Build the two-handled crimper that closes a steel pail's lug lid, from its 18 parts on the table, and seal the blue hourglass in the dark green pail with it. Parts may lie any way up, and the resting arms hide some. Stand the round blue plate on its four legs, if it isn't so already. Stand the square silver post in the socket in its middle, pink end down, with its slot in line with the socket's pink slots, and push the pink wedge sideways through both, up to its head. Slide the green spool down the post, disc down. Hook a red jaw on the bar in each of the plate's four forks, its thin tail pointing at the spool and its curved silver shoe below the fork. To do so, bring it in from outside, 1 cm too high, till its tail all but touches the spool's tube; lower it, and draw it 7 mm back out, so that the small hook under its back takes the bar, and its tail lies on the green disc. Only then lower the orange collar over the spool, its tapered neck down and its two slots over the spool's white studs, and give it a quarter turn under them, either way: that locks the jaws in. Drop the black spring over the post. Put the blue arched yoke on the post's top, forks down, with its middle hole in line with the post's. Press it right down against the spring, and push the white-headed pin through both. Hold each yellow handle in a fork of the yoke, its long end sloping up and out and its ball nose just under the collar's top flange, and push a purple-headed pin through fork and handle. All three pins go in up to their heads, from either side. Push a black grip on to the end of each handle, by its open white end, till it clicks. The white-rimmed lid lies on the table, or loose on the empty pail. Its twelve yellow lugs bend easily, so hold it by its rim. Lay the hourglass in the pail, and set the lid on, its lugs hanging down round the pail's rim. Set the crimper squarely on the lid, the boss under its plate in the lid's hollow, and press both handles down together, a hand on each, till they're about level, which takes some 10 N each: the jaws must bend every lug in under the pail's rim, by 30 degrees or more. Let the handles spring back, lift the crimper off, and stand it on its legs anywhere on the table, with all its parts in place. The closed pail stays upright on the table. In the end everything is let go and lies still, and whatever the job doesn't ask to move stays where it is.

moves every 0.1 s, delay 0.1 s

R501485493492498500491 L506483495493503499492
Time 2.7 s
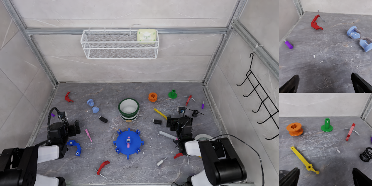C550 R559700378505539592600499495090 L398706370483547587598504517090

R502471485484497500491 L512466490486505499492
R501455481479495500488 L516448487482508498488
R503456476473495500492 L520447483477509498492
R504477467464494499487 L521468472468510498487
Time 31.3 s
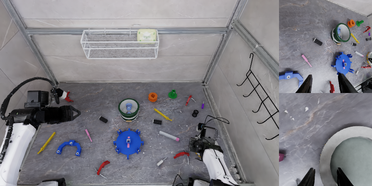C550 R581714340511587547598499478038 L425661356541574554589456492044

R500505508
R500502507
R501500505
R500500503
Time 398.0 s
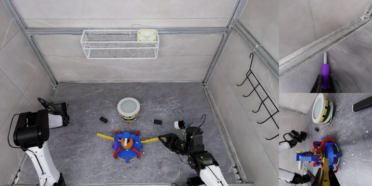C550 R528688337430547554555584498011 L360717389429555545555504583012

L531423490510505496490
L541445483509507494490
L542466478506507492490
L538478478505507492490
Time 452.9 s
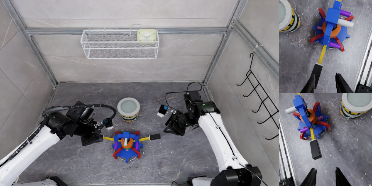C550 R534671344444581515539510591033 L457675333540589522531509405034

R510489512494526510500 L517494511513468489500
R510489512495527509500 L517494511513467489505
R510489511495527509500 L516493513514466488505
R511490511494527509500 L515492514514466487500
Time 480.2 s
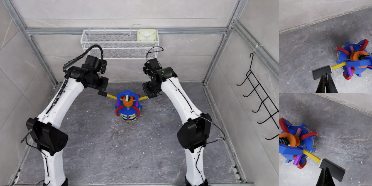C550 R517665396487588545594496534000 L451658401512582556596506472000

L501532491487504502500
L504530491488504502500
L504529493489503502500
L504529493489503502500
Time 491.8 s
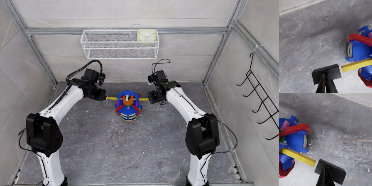C550 R523681397482586548593499537000 L445682401515587547594502467000

R509509496497502496500 L495507495497499502500
R509508496497502496500 L495507495497499502500
R509508496497502496500 L495507495497499502500
R509508496497502496500 L495506495497499502500
R509508496497502496500 L495506495497499502500
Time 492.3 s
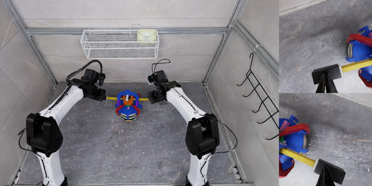C550 R523681397482586548593499536000 L445682401515587548594502467000

R508508495497501496500 L495506495497499502500
R507508495497501496500 L495506495497499502500
R505508495496501497500 L495506495497499503500
R505508495496501497500 L495506495497499503500
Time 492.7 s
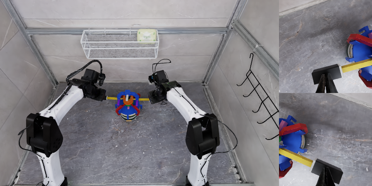C550 R524681397483586548593498536000 L445682401515587548594502467000

R504508494496501497500 L495506495497499502500
R504508495497500497500 L495506495497499502500
R504508494496500497500 L495506495497499502500
R504508494496500498500 L495506495497499502500
R503507495497500498500 L495506495497499502500
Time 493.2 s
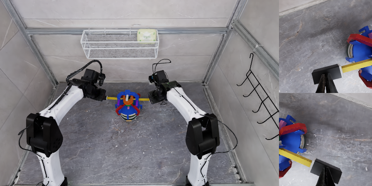C550 R524681397484586548594497535000 L445683401515587548594502467000

R503507495497500498500 L495506494497499503500
R503507495497500498500 L495506494497499503500
R503507495497500498500 L495506494497499502500
R503507495497500498500 L495506494497499502500
R503507495497500498500 L495505494497499503500
R503507495497500498500 L495505494497499503500
R503507495497500498500 L495505494497499503500
R503507495497500498500 L495505494497499502500
R503506495497500498500 L496505494497499502500
R503506495497500498500 L495505494496499503500
R503506495497500498500 L495505494496499503500
R503506495497500498500 L496504494497499502500
R502506496497500498500 L496504496497499502500
R502506496497500498500 L496504496497499502500
R502506496497500498500 L496504495497499502500
R503506496497500498500 L496504495497499502500
R502506496497500498500 L496504496497499502500
R502506496497500498500 L496504495497500502500
R502506496497500498500 L496504495497499502500
R502506496497500498500 L496504495497499502500
R502506496497500498500 L496504495497499502500
R500496496497500498500 L498494495497500502500
R498486496497500498500 L500484495497500502500
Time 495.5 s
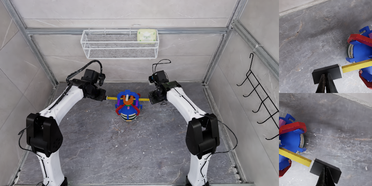C550 R524682397485586548594497535000 L445683401515587548594502467000

R494477496 L504475495497500502500
R486469498 L509467494
R476460501503497504500 L519459495
R468453504505497507500 L526453495503502497500
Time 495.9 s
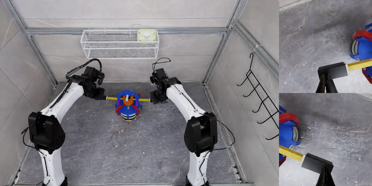C550 R529680395494591541594492533000 L442681400508590542595506469000

R463452505506497508500 L532452495504503495500
R457454504506496508500 L537454493504503495500
R461465501506496509500 L533464493503503494500
R467474500506496509500 L527473493503503494500
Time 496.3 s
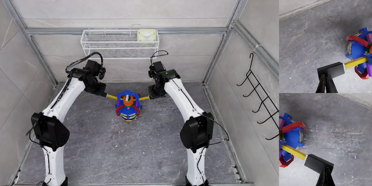C550 R525671396495591541594490532000 L445672401506590543595508470000

R473480500505496509500 L520480493503503494500
R474479503506496509500 L519480495504503493500
R473478504507496510500 L520479497505503493500
R473477506508496510500 L520478497505503493500
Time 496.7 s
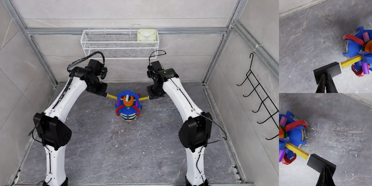C550 R524671395496592539594490532000 L447671400506591541595508469000

R475479505508496509500 L518479498505503493500
R480482506507497508500 L515479499505502494500
R488485506506498506500 L510481500505502495500
R494487505505499504500 L504484501505501497500
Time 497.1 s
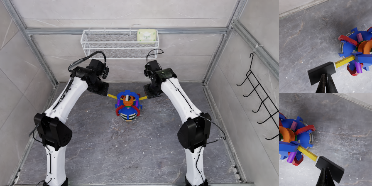C550 R519668395490590542594494535000 L450670399509590542595505468000

R498491503503500502500 L501487501504500498500
R501493501 L500489501504500499500
R502494500 L500492502
R502497499 L500496502
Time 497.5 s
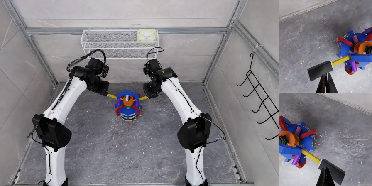C550 R517666397487589545594496535000 L451667399511589544595504468000

R502499498
R502499498 L499502501
R502499498 L500502501
R502499498 L500503500
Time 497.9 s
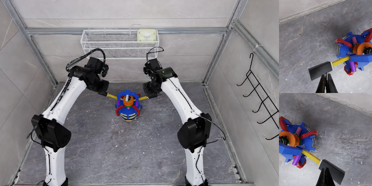C550 R517666397487588545594496535000 L451666399512588546595504468000

R502499498 L500503500
R502500498 L500503500
R501501498 L500503499
R501502498 L500503499
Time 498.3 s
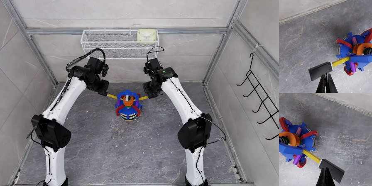C550 R517665397487588546594496535000 L451665400512588546595504468000

R501503499 L500503499
R501503499 L500502499
R500503499
R500503499
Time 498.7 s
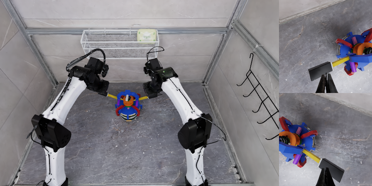C550 R518665396487588545594496535000 L451666399512588546595504468000

R500502500
R506490492500501503500 L511500496504498498514
R511478485499502505500 L522499493509495497509
R511475483500502506500 L524496493511494496506
R518480478500505509500 L525486499516493495507
R522491473500506512500 L521481506519491494509
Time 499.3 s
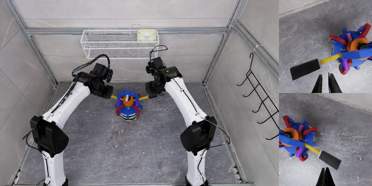C550 R520660392485588545594499533000 L458670394513587547595504468011

R526501468499507514500 L519484506519489494505
R524499472502507516500 L520485506519488494509
R521496477504507518500 L524485504519489494509
R519496479505506518500 L523484504519489494505
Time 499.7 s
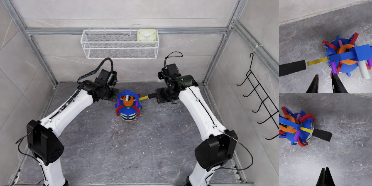C550 R531661378479588543596511525000 L466668392513579560596504474024

R518497479504506518500 L521483504519488494510
R518497479504506518500 L520483504519488494510
R516497480504505517500 L518483504519488494505
R510497488503503513500 L511484506515490495500
